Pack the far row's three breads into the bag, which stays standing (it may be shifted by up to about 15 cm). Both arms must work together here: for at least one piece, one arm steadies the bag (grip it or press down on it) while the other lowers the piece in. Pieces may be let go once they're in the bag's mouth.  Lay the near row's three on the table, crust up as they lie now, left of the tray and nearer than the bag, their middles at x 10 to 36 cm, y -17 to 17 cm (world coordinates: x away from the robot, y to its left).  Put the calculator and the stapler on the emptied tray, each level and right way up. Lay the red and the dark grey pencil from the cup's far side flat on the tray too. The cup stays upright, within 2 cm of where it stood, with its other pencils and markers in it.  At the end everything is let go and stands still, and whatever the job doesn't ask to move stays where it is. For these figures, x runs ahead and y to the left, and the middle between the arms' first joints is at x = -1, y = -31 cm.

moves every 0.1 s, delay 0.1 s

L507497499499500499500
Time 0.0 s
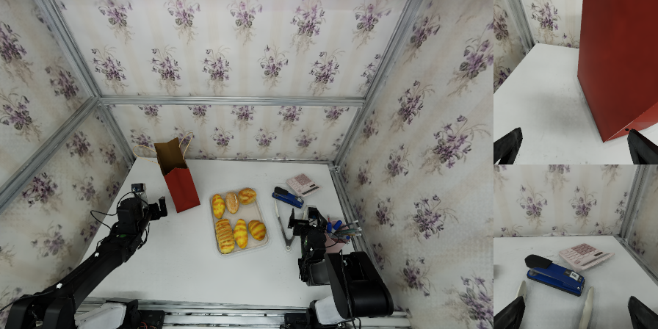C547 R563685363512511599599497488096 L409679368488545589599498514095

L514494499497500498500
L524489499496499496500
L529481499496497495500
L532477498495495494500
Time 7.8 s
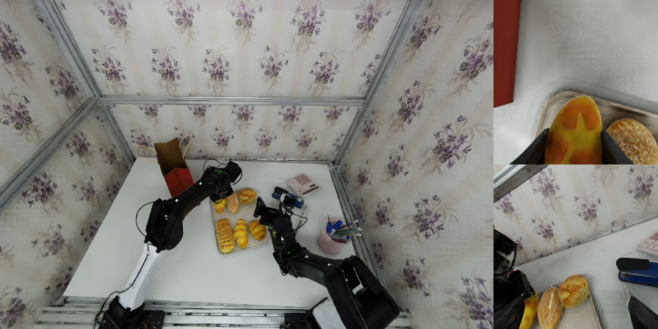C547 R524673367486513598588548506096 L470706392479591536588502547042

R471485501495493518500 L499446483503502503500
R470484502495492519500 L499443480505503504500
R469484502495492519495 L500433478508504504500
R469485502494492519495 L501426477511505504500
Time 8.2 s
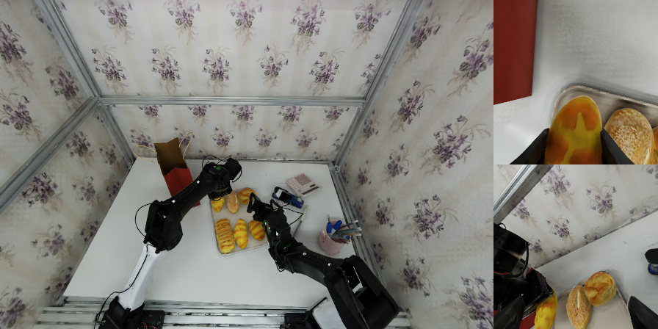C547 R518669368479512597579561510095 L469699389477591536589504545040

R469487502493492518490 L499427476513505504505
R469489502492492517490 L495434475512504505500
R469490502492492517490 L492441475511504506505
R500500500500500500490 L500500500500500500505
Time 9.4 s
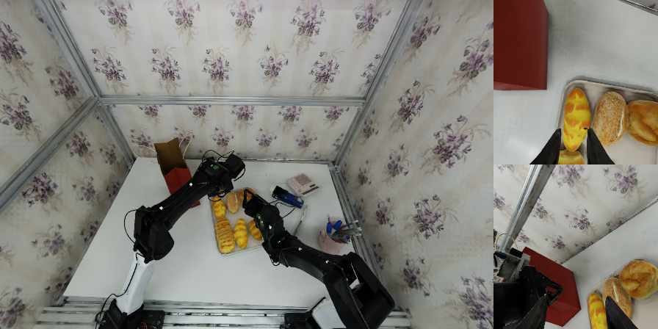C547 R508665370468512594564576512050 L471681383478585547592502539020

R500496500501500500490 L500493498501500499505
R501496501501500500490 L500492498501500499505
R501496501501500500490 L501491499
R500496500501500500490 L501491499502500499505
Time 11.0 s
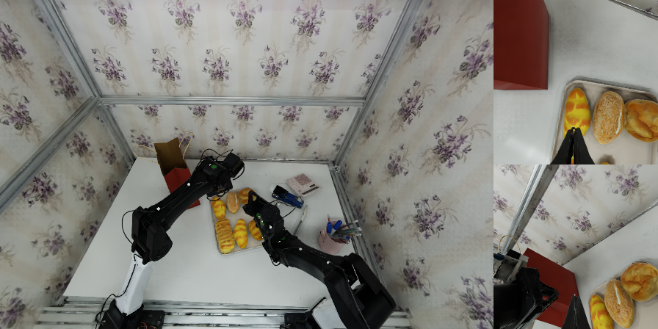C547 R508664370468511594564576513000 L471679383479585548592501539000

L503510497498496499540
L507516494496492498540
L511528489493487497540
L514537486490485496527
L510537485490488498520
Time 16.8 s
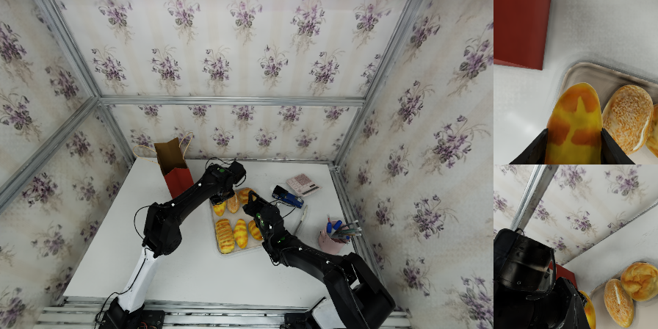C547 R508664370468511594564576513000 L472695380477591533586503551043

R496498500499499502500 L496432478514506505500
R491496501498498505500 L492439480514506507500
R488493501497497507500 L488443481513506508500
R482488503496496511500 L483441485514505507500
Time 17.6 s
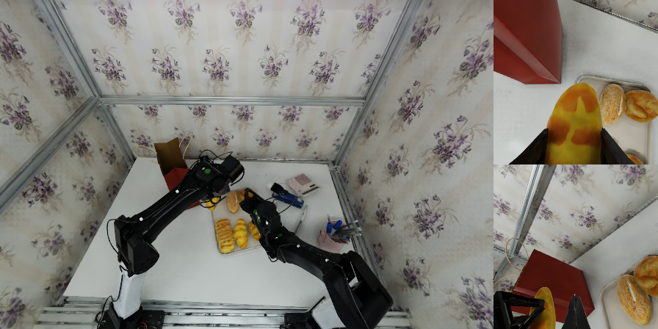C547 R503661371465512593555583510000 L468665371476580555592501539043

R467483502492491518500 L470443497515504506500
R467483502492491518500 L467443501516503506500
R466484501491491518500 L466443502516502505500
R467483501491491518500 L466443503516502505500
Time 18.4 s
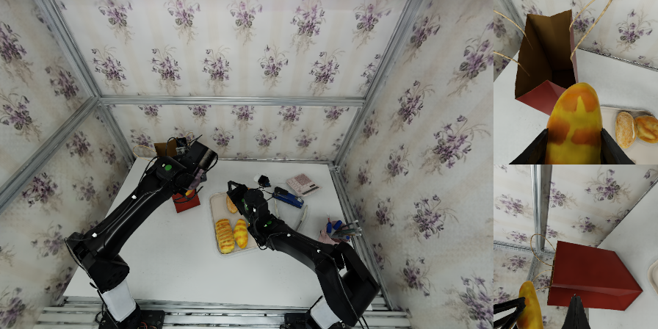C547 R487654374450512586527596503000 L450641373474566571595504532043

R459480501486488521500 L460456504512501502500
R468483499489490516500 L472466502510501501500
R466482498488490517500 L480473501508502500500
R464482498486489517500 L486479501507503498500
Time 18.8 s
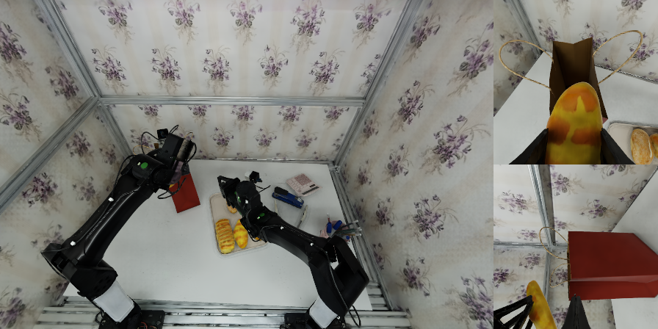C547 R478650376442511581511599495000 L437633375470560574594505533043

R457479501484488519500 L490482500506503498500
R457479501484488519500 L493481499506502497500
R466485499486490515500 L500479498507502497500
R470490500488492512500 L502480497507502496500
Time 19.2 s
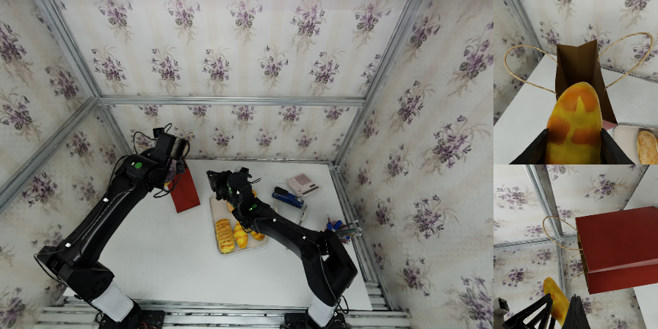C547 R466645378433509573494598482000 L434634376471560574595507531043

R474493501491493509500 L501480497507501496500
R475492502493494508500 L501480497507501496500
R478492502494494507500 L500481496507500497500
R482492500495495506500 L500486498505500498500
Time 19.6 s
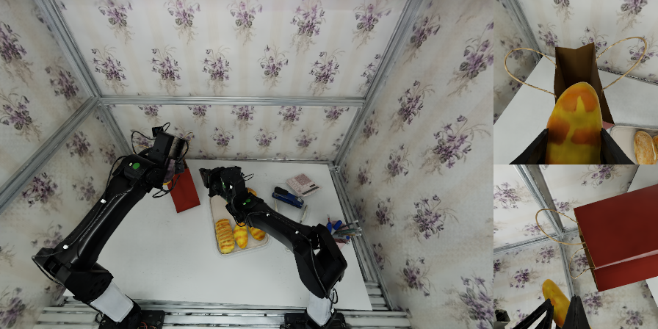C547 R460645380430510570489596475000 L434630376473558577595504531043

R484492501497496505500 L501492499503500499500
R485493501498497504500 L501498501
R485494502499497503500
R485494502499497503500
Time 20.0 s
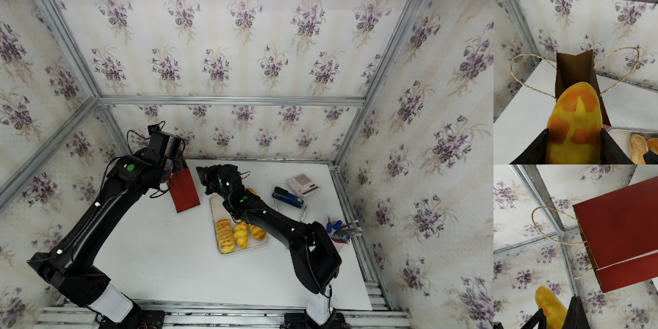C547 R458645381429510569487595473000 L434628375474556578595502531043

R486494502499497503500
R488493500500497503500
R490494498500497502500
R492493497500497502500
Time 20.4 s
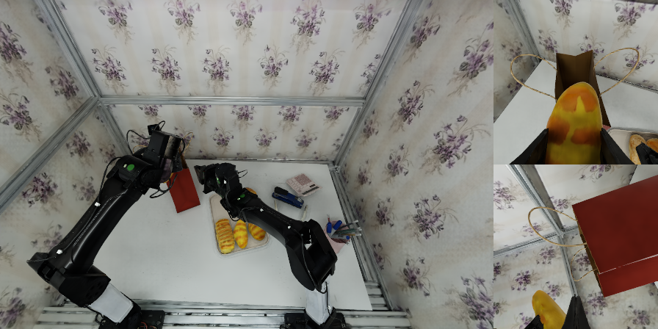C547 R456645383429511569487595472000 L434628376474556578595501531043

R492493497500497503500
R492492497500497503500
R492492497500497503500
R493493498500498502500
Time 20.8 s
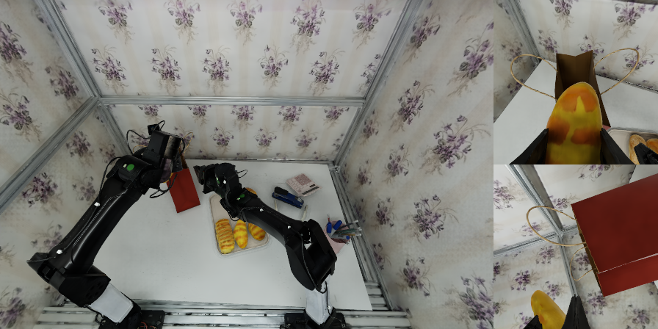C547 R455645383428510569487595472000 L434628376474556578595501531043

R495495498
R498499499
hold
R501502501
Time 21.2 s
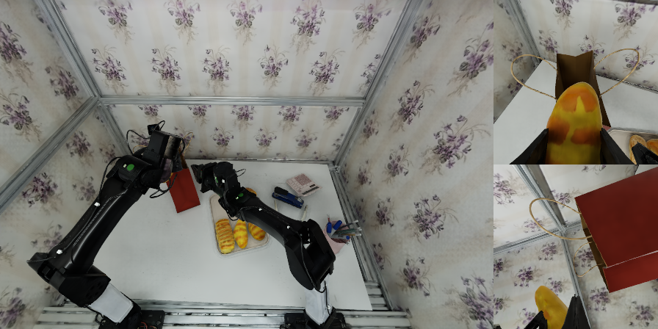C547 R454643382427509567486595472000 L434628376473556578595502531043

R501502501
R501502501
hold
hold
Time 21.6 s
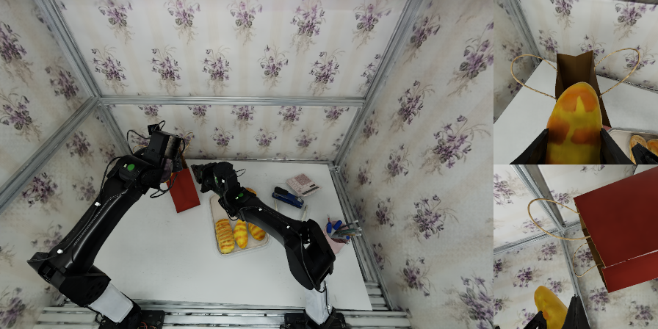C547 R454643382427509567486595472000 L434628376473556578595502531042

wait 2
R494502506
R488504511
R481506517
R479507518
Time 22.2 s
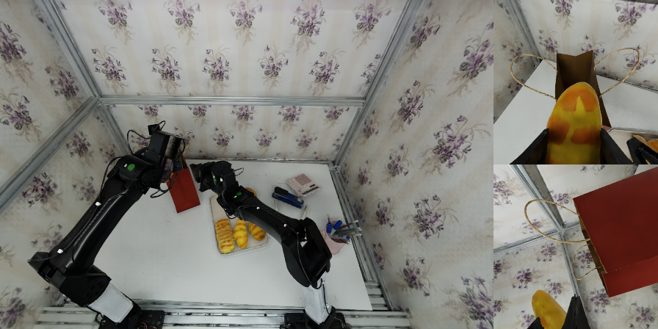C547 R452644384427509567486595472000 L434628376473556578595502531042

R481506515
R483505511
R489507506500499501500
R492509503
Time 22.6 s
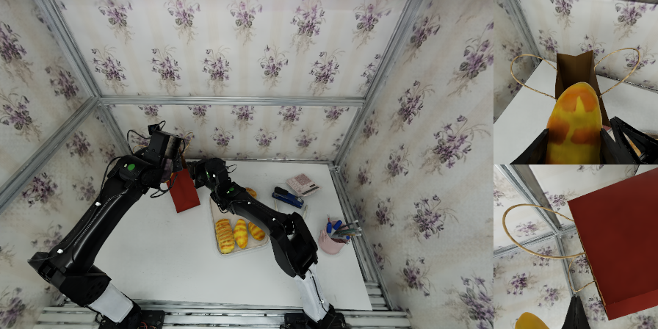C547 R445648390427510567486595471000 L434628376473556578595502531042

R496507501
R498506500
R499505499
R499508499
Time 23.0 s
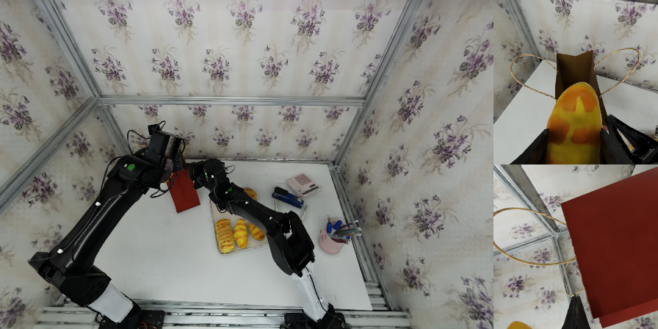C547 R445650391427510567486595471000 L434628376473556578595502531042

R499509498
R499510499
R499511499
R499513499
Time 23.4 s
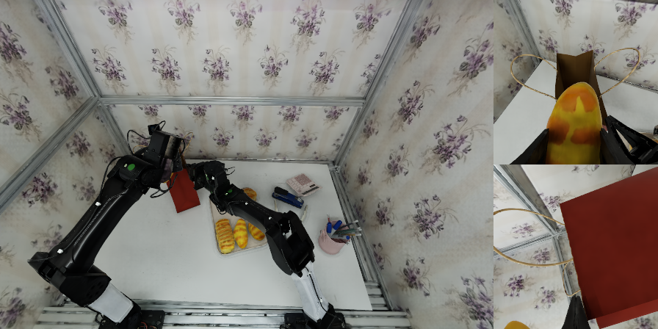C547 R445651391427509567486595471000 L434628376473556578595502531042

R499514499
R499513499
R499513499
R499513499
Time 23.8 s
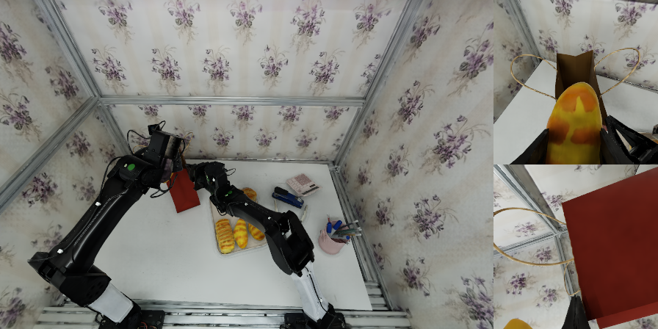C547 R445651391426507567484595473000 L434628376473556578595502531042

R499514499
R499513499
R499513499
R499513499498500498500
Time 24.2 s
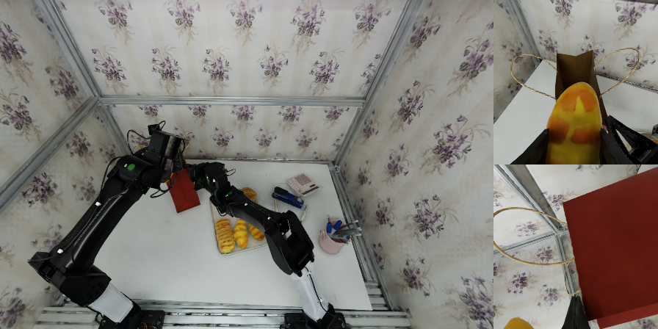C547 R445651391426506567483595474000 L434628376473556578595502531042

R499513499498500497500
R499513499497500497500
R499513499497500497500
R499513500497500497500
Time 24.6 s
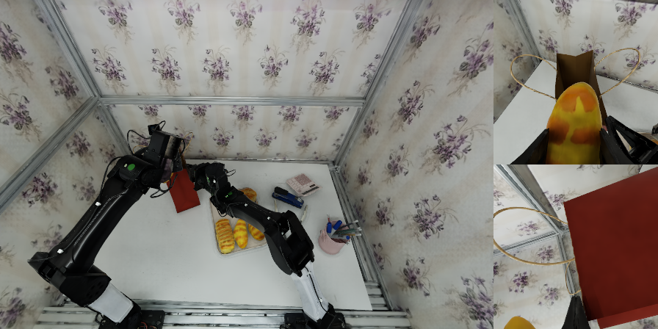C547 R445651391426505567483595474000 L434628376473556578595502531042

R499512499497500497500
R499512500497500497500
R499512500497500497500
R499512499497500497500
R499510499498500497500
R499510499498500497500
R499510500498500497500
R499510500498499497500
R499510500498499497500 L498502511
R499510500498499497500 L496503523
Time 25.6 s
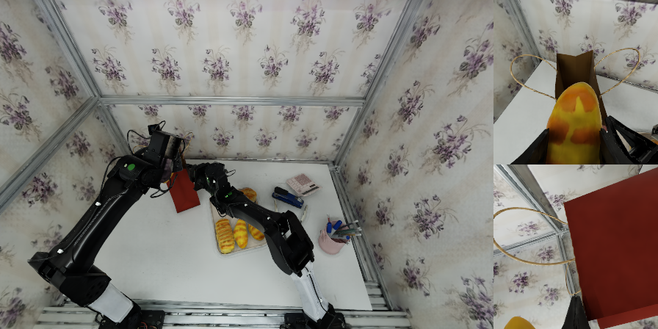C547 R445651391427505568483595474000 L434628376473556578595502531042

R499510500498499497500 L494506536500499499505
R499510500498499497500 L492507544
R499510500498499497500 L496505536
R499510500498499497500 L495502535
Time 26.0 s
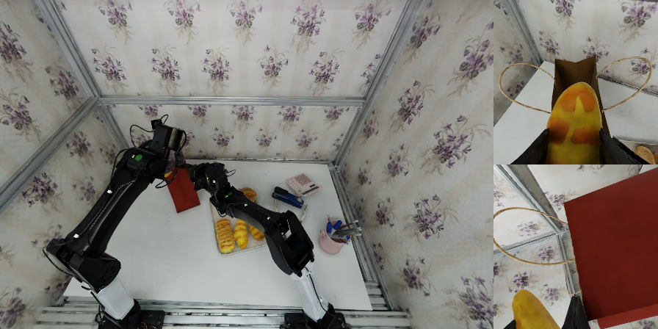C547 R445651391427505568483595474000 L431632388470557576594504534042

R499510500498499497500 L494500537502502498500
R499510500498499497500 L494498532502502498500
R499510500498499497500 L491504533
R499510499498499497500 L489510532
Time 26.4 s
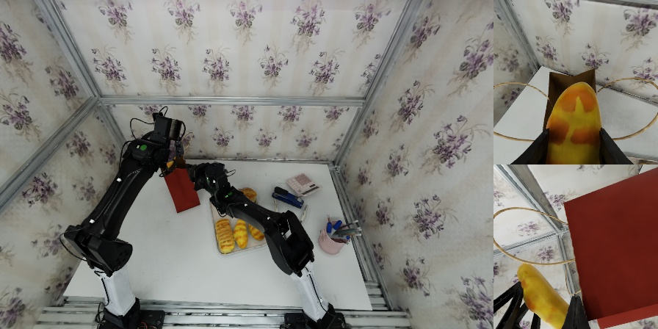C547 R445651391427505568483595474000 L430632396470557577594503534041

R499510500498499497500 L489514530501502498500
R499510500498499497500 L490520526502502498500
R499510500498499497500 L496525519502502498500
R499510500498499497500 L499529515502503498500
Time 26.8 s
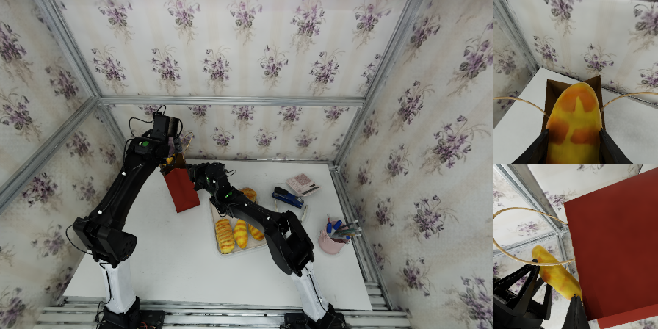C547 R445651391427505568483595474000 L425641405470559575594505534041

R499510500498499497500 L500521512504503498500
R499510500498499497500 L498512510507502497500
R499510500498499497500 L497499507509501497500
R499510500498499497500 L497491505510501496500
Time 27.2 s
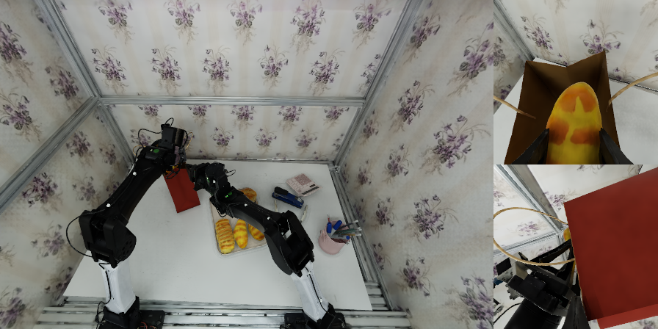C547 R445651391427505568483595474000 L425655407470562572594508533041

R499510500498499497500 L498483503510501497524
R499510500498499497500 L498481502508501497524
R499510499498499497500 L499481501507501497515
R499510499498499497500 L500483501507501496506
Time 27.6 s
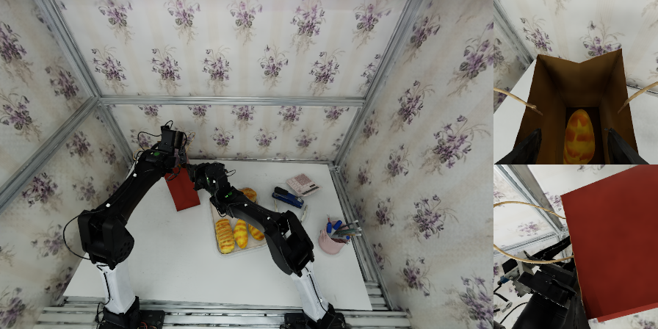C547 R445651391427505568482595474000 L425655408470560574594507532059

R499510499498499497500 L501485501506500496500
R499510499498499497500 L501487500505500496500
R499500499499499499500 L502478498505501496500
R499491499501499501500 L502469496504501497500
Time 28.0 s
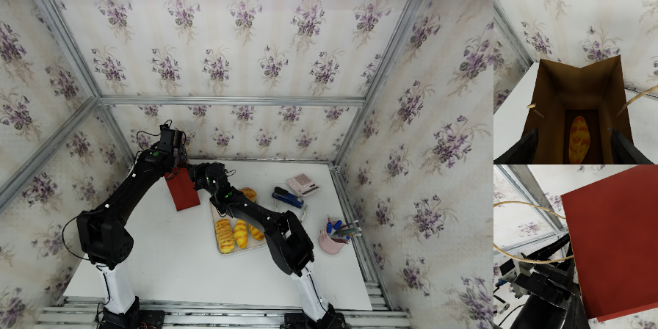C547 R445651391427505568482595474000 L425653409471559575594505533064

R498482499502499503500 L502460495503500498500
R498473499504499505500 L501456493
R499465499505499506500 L501468492
R499458498507499508500 L502489493492500502500
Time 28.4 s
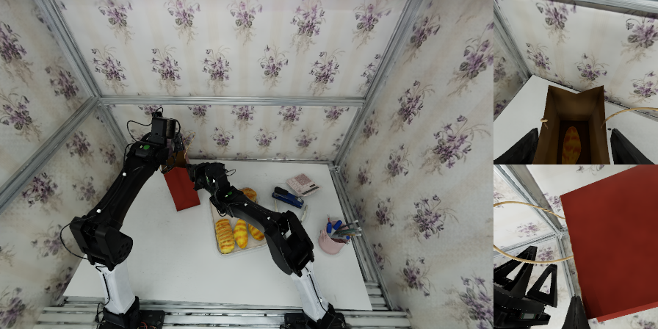C547 R445651391427506568483595474000 L425634408474551582595496532064

R499458498507499508500 L503512496487500503500
R499459498508499509500 L502523498486500504500
R506455493508499509500 L505526491487500504500
R513450488508499509500 L507523484489500504500
